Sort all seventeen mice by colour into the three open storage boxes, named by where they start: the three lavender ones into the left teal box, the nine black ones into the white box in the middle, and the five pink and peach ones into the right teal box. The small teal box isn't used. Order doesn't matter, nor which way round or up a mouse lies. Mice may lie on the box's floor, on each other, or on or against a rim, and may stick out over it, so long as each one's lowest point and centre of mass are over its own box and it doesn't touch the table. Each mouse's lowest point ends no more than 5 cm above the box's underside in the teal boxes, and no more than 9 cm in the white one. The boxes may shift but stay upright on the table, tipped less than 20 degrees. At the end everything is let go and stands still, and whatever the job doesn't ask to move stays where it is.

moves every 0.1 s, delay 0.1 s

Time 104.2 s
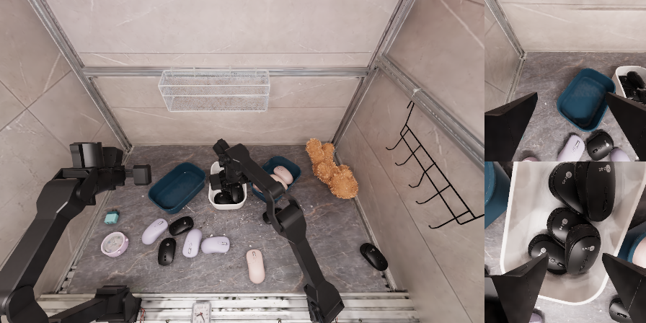C550 R490681369493598518596501529067 L409632353500565576600499500086

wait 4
R503500502500501500500
R513499505500506500500
R528498510500513500500
R543497513500521500500
R556496515501527500500
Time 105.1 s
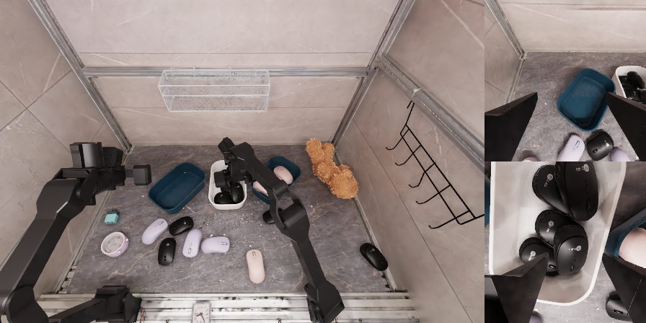C550 R497681372496598519598501517067 L409632353500565576600499500086

R569496513501532500500
R579498509501537500500
R587498503501541500500
R593498496502544500500
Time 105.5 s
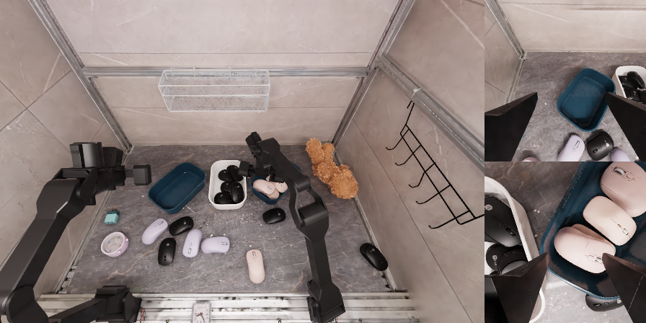C550 R525680377505598520596501471067 L409632353500565576600499500086

R597499487503547500500
R598502475503549499500
R595502465504550499500
R590503456505550498500
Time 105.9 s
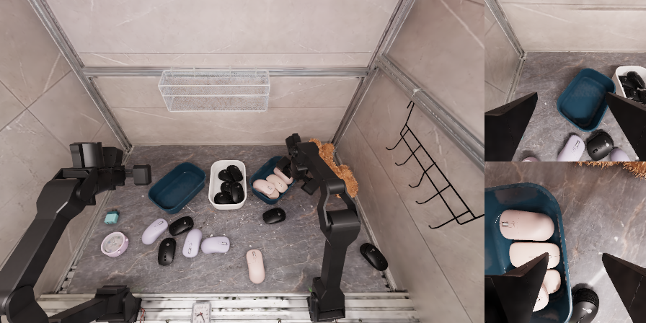C550 R563680370519597516558502419067 L409632353500565576600499500086

R583506447505550498500
R574507440505549497500
R565507436505548497500
R554507435506545496500
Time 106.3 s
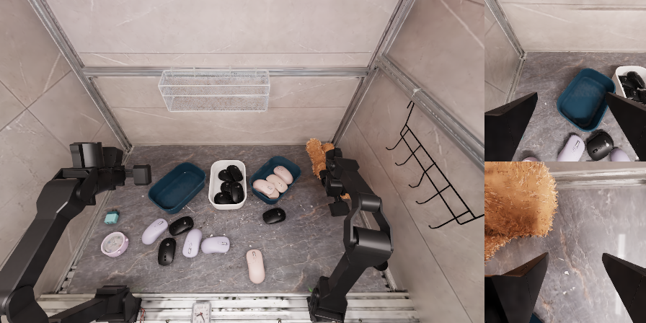C550 R595681349531595505493508401067 L409632353500565576600499500086

R543509436505542496500
R534510438505538496500
R526508444504534496500
R518508451503529496500
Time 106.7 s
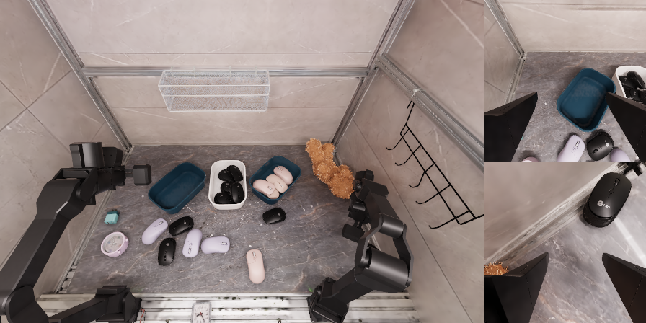C550 R612684325536593492441516421067 L409632353500565576600499500086

R512506460503523496500
R507505471503517497500
R503503483502510498500
R501501494500503499500
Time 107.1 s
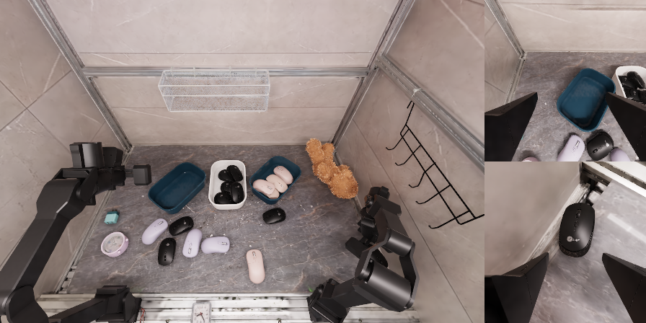C550 R616687310537592485422522441067 L409632353500565576600499500086

hold
hold
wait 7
R503503498501501500510
R505506496500502500510
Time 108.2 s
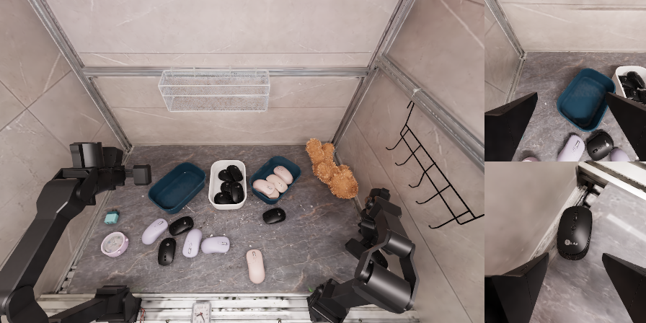C550 R617687309538591484421523443070 L409632353500565576600499500086

R507508494500502500505
R506507496500502500500
R505507496
R503506497
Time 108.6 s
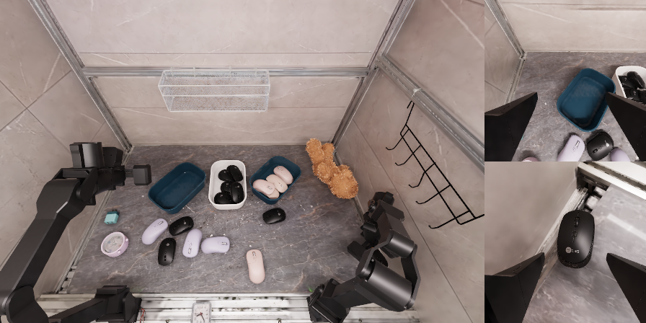C550 R619689308537591484420523445078 L409632353500565576600499500086

R504506496500501500500
R504505496
R503504497500502500500
R502505497
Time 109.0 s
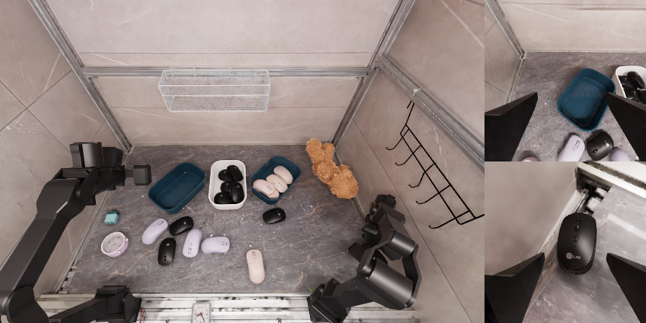C550 R621691306537591483419523446078 L409632353500565576600499500086

R502504498
R501503498
R501503499
R500504499
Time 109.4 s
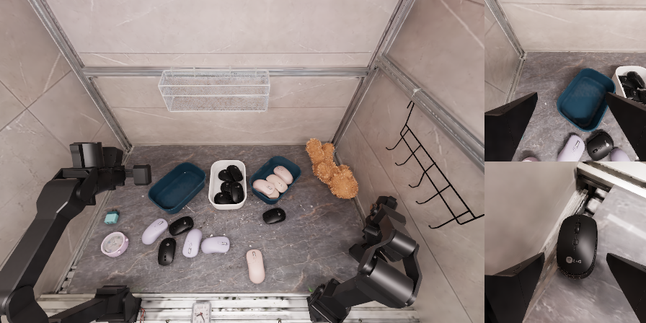C550 R621692306537591483419523447078 L409632353500565576600499500086

R500506500
R500505500
R500505500
R499505499
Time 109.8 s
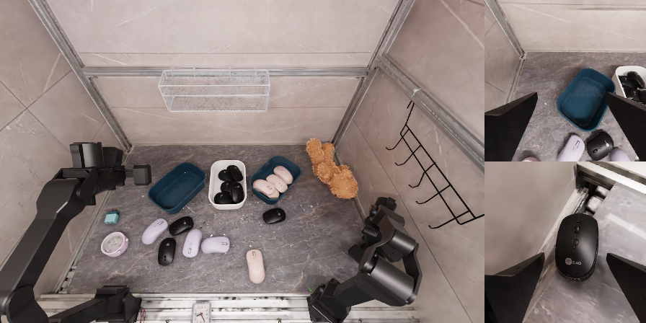C550 R622694306537591483419523447078 L409632353500565576600499500086

R500505500
R500505499
R500503499
hold
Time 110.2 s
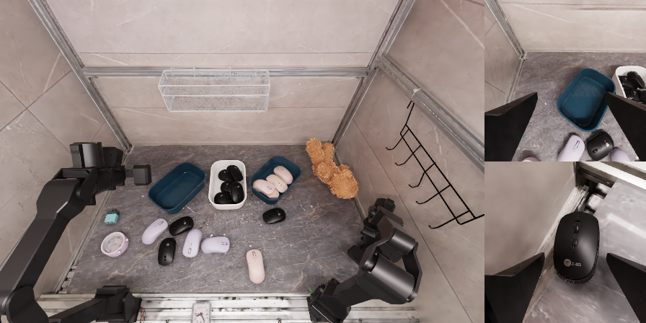C550 R622696306537591483419523447078 L409632353500565576600499500086

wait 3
R500502500
R500506500
R500507501
R500504500
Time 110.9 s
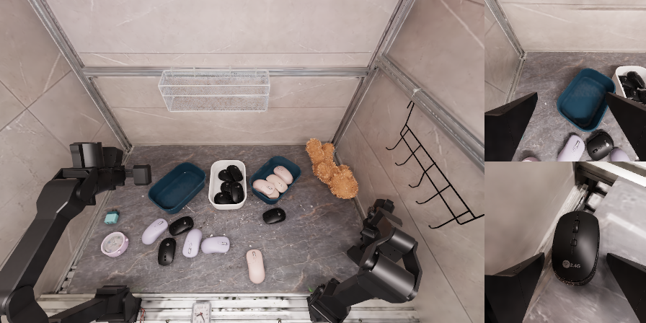C550 R622697306537591483419523447078 L409632353500565576600499500086

hold
hold
hold
hold
R500500500500500500468
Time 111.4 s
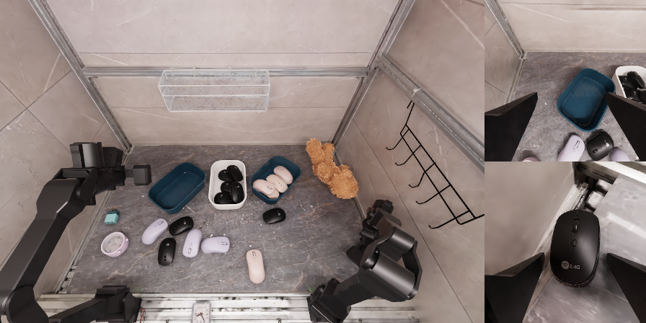C550 R621698306537591483419523447078 L409632353500565576600499500086

R500500500500501500468
R500500500500501500481
R500499500500500500491
R500500500500500500491
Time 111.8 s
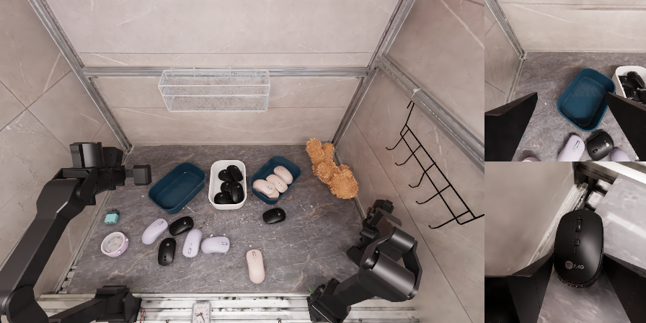C550 R622698306537591483418523447056 L409632353500565576600499500086

R500500500500500500491
R498495500
R497490500
R495488501
R492488501
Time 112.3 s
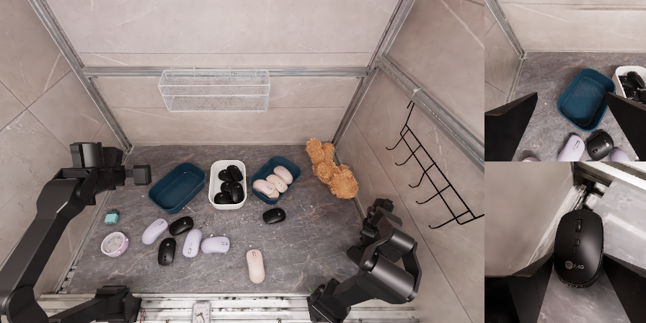C550 R620696306537591482418522447056 L409632353500565576600499500086

R491488502
R491487501
R491487501
R491488501
